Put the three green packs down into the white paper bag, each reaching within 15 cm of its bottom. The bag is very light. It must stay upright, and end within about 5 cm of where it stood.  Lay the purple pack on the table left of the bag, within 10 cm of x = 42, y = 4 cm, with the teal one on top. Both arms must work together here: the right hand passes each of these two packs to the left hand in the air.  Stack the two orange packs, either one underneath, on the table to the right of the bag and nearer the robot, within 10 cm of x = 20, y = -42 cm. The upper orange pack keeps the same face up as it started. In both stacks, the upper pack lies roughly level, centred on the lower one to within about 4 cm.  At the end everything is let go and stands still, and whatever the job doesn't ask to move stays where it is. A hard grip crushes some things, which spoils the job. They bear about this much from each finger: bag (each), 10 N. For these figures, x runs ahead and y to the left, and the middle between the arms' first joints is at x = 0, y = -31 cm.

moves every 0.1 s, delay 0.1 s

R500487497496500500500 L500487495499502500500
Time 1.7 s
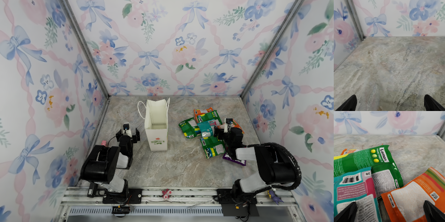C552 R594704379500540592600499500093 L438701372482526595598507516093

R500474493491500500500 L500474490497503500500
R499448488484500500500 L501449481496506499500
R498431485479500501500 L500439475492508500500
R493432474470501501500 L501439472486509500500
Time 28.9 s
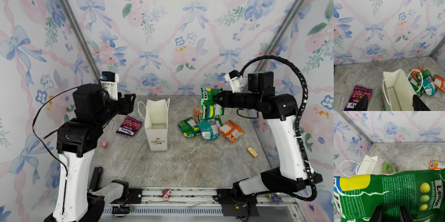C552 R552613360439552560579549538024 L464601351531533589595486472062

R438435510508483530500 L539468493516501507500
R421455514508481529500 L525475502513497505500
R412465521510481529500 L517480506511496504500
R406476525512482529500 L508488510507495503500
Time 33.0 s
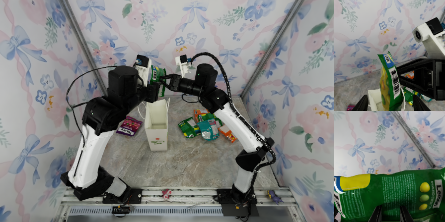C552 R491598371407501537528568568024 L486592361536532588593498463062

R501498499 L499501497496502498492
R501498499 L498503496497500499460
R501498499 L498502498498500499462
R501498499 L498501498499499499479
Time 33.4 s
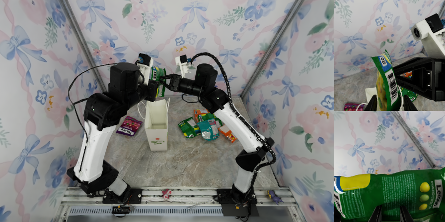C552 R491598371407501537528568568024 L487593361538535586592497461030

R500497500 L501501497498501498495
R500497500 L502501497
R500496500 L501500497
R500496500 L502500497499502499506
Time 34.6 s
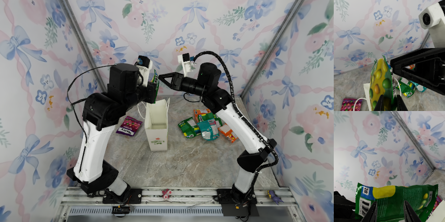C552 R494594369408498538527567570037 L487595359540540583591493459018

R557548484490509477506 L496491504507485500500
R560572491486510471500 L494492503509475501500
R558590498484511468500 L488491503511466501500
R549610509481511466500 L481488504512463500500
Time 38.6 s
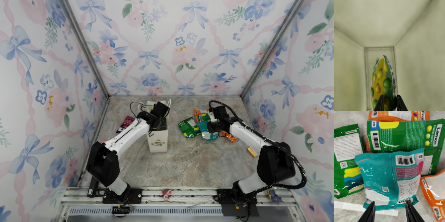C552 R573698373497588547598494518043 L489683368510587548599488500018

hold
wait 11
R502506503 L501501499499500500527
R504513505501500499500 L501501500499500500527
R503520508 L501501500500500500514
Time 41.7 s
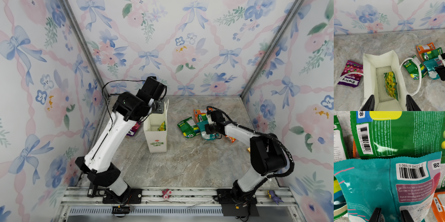C552 R574710378498587550598493517024 L486624361512568572599495488044

R500445496 L500489501505501503500
R499431502 L503496503503500503500
R499429503 L504497503
R500455498 L504497503
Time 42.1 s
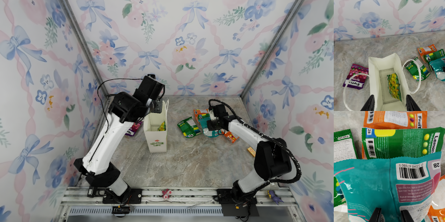C552 R574696378498587549598493517024 L485622361511567574599498487044

R501480494497499499500 L504496504
R501496493496499499500 L504497504
R500497497 L504497504
R499494501 L504497504
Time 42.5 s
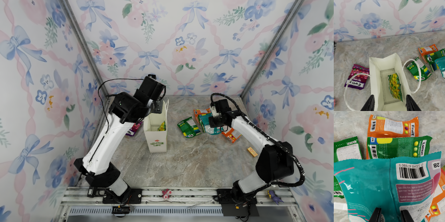C552 R574689376498588547598493517024 L485622360510566574599500487044

R498493504 L504498504
R498492505 L503499504
R498493505 L502500502
R499497503
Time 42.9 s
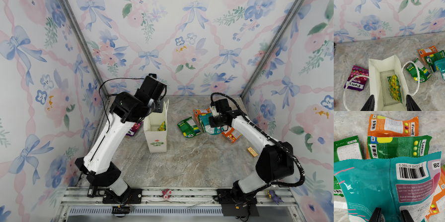C552 R574687377498588548598493517024 L486621361510565575599499487044

hold
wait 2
R494488499502500504500 L498488495506503498500
R488475497505500507500 L496475489511506497500
R478452494510500513500 L493453479522510495511
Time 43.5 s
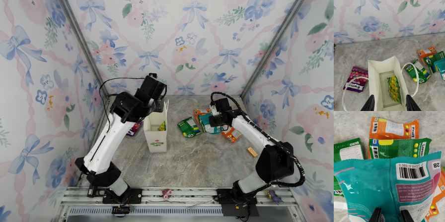C552 R573687377496588548598494518024 L486620362511564576599499486044

R471431491514500519500 L489432470531513493511
R465415487517499524500 L488427469534514492513
R465410486516498526500 L490427474534513492508
R468414484514497527500 L497445485526510495505
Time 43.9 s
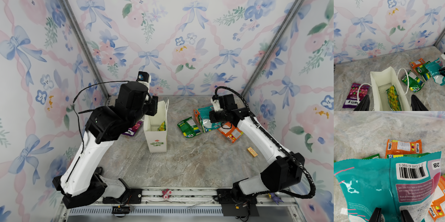C552 R564663375480576562597510520024 L481600350526535590596497473061

R469417483511495527500 L504462492519509497500
R470419481510493527500 L509481498511507500500
R470417480510492528500 L509493500506506500500
R470414478509490528500 L506496499503505500500
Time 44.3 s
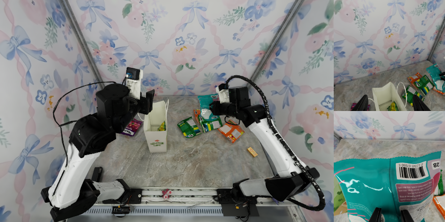C552 R556638371460559570591530527024 L481591349531521593595501468062

R470412477509489528500 L504497498502504499500
R468411478509487529500 L503497497502503499500
R465416480507485528500 L503497497501503499500
R450431487505482529500 L502498498
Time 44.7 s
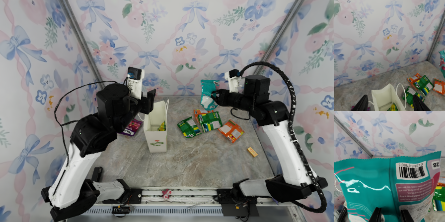C552 R550612366442539571579546540024 L482590349533520592594501466062

R437442494505480529500
R422462503504478528500
R415469511507479528500
R412475515509481528500
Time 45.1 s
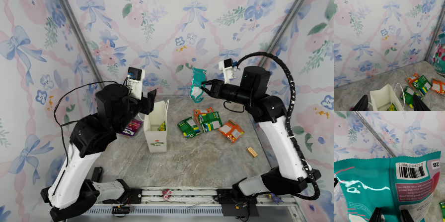C552 R531598363422520559556563554024 L482590349535519592593501464062

R412481516510482528500
R422487515509488522500
R434490513509493516500
R454489508508498512500
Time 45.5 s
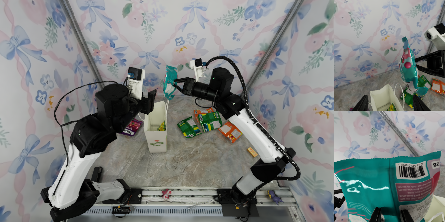C552 R502601368410504544534570563024 L483590349535519592593501464062

R469483505508501510500
R487475503508503510500
R497472502508503510500
R501475502507503509500
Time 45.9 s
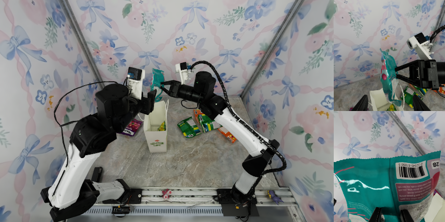C552 R491604369409501541530570565024 L483590349535519592593501464062

R501478502506502507500
R501481501505502507500
R501482501505501506500
R500484501504501506500
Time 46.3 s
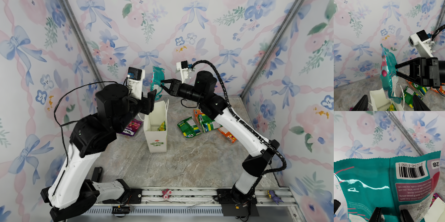C552 R492601369409497542529569566024 L482590348535519592593501464062

R500488500503500504500
R500492500502500503500
R499496500
hold
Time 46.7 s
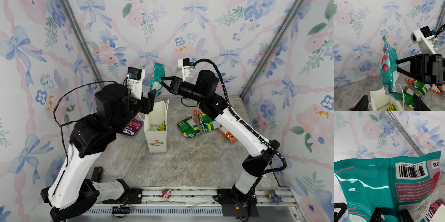C552 R492597369410492543526568568024 L482590348535519592593501464062

R498503501
R499504501
R499503500
R500502499
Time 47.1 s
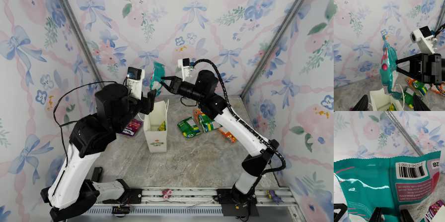C552 R491597370410492542526568568024 L482590348535519592593501464062

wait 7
L503503511497500501500
L507504523494500502500
L510506533491500503500
L513510535489501504500
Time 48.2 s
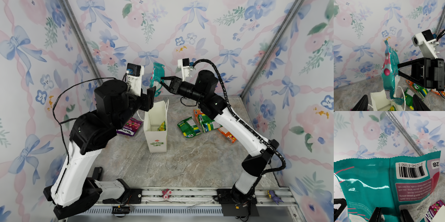C552 R491597370410492542526568568024 L482588352534519592594500465062

L513517529489502505500
L509518520489502505500
L502511506493501502492
L499504501497500501492
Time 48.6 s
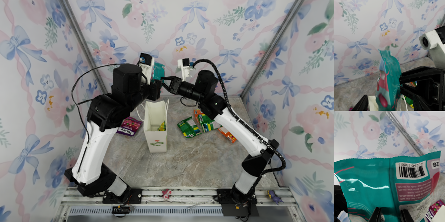C552 R491598370410492542526568568024 L488591363534530589593501464059

L498507499497500501460
L498506500498500501461
L498505500498500500479
L501504499498501500495
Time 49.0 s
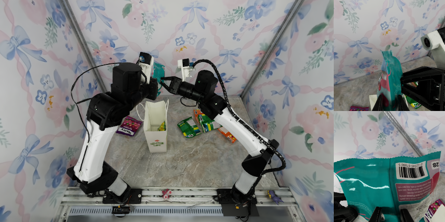C552 R491598370410493543527569567024 L487591363533531589594501465021

L501504499
L501504499
R501498499 L502503499499501500506
R501498499 L502503499
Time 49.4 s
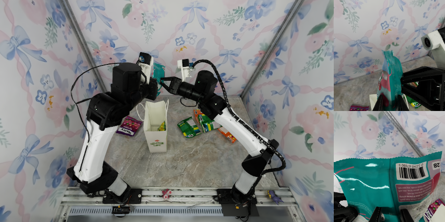C552 R491598370410493543527569567024 L486592363533532589594501465021

R501498500 L502503499
R501496499 L502502499
R502495499502500501514 L501500499
R503495499502500501514
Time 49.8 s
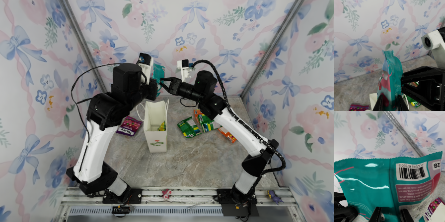C552 R491599370410494543527569567029 L486593363532533589594501466020

R515501493501501497509 L502498500
R526511489500502492500 L502496500
R546524481499503484506 L489495505500496493500
R560537477497504478506 L476493509500491487500
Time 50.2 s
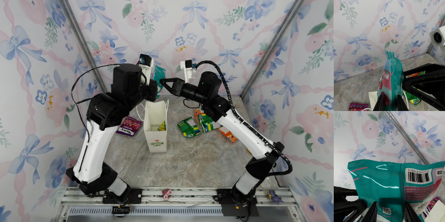C552 R498598365410495544530567568040 L487594363535535587593499463017

R566559487495505472500 L453491515498484477500
R563577498492505468500 L436489518496478469514
R553596514490504465500 L427485520496475463500
R547608524487503464500 L429486520495475460493
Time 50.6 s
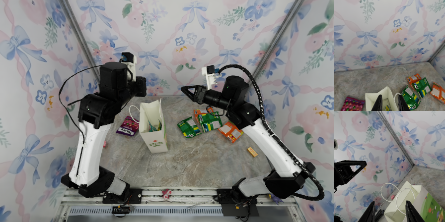C552 R519605361415510551547558567043 L472594367526533591596479480027

R545612526486502464500 L436495520494476458486
R547608523487502466500 L441500520494477458492
R548604521489501467500 L449513519494477458500
R549604521488501468500 L451524521493476458500
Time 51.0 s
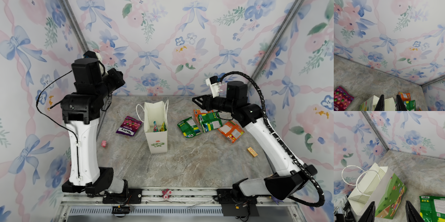C552 R536630370427538556568544559043 L449592373513531594581442508017

R551603523488502468500 L457547519493478462500
R552603523488503468500 L460556513496479466500
R554602521488503468500 L472563506500482471500
R555600520488504468500 L481558504504483476500
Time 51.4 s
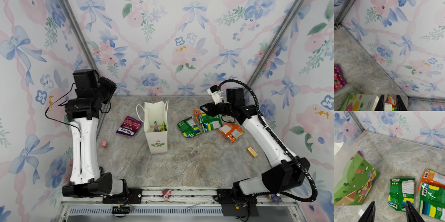C552 R554657379446562557582523553043 L435619377505545589547420537017

R557598520489504468500 L487556505506483479500
R558596520489504469500 L486557507506483480500
R553587519491504471500 L484560508505482481500
R549578517492503474500 L484562508504481481500
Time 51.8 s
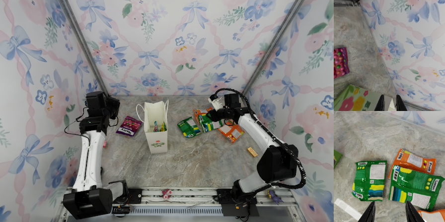C552 R571682386469578555588502547043 L435646376506548588522414546017

R538561511493502479500 L483562508505481483500
R530550507493502484500 L483561507506482486500
R520536501493501489500 L484557508510486492500
R512529496493501493500 L485553509514490497500
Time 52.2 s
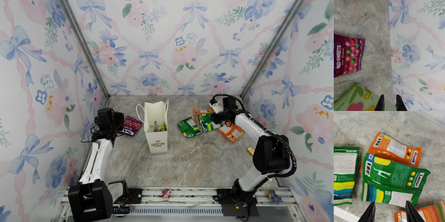C552 R579692391483582555588487545043 L434674375503551586501414551017

R508527492492501496500 L486551511516492500500
R506527491491501497500 L486552512517493502500
R505527490490501498500 L486539512517494503500
R505526489490500498500 L486525513517494504500
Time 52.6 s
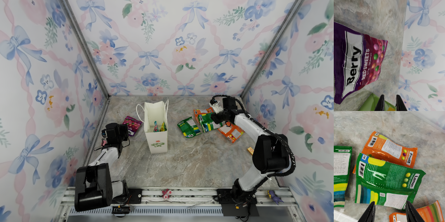C552 R580693392485581556588485545043 L434702374503549587497413549017

R504524489491500499500 L485506514516494504500
R504517490492500499500 L485500513514494504500
R502510492495500499500 L486498510511494503500
R500503496 L487500507508494503500
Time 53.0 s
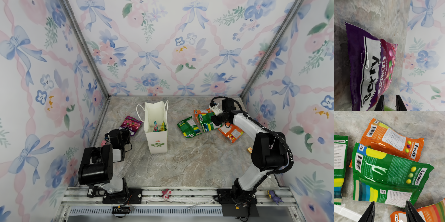C552 R581698390486585551588487546043 L433707376502541591498409541017

L488499504506494503500
L488498502504495502500
L489498501503495502500
R499498501 L489500500501495502500
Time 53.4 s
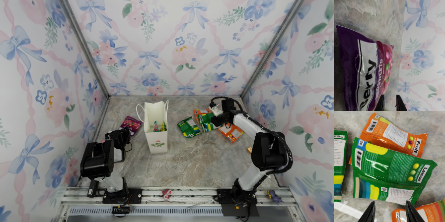C552 R582699389487586549588487546043 L433706378501536593499407536017

R499498501 L489503499500494502500
R500498501 L489505499499494501500
R500498501 L491504499499495501500
R500498501 L493502499499496501500
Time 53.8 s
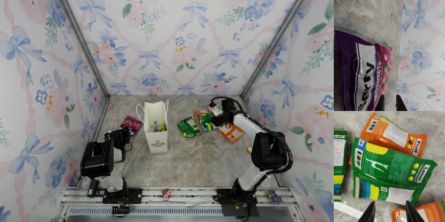C552 R582699389487586549588487546043 L432707378499535594499406535017

R499498501 L495500500
R500498501 L498500500
R500498501
hold
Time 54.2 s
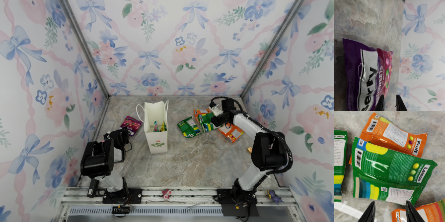C552 R582699389487586549588487546043 L430707377496536593498407536017

hold
hold
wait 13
L500484499500503505500
L500469497500506509500
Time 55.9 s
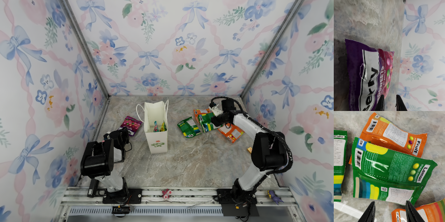C552 R582699389487586549588487546043 L430707377496537593498407537017

L502442495500512518513
L501426495499516525513
L504422491495519530508
L507429486490521532500
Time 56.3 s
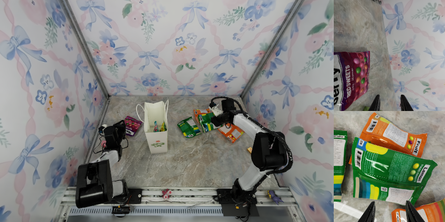C552 R582699389487586549588487546043 L430683377499528596517405528029

L512440481486521533508
L515445478484521533508
L519444475485522534500
L520440473487522534500
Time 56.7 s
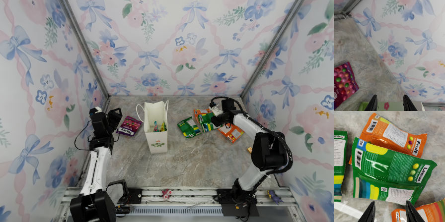C552 R582699389487586549588487546043 L433650373507531595555420523037

L523438471488522535508
L525438471488522535508
L539449473486522537500
L550460473484522538500
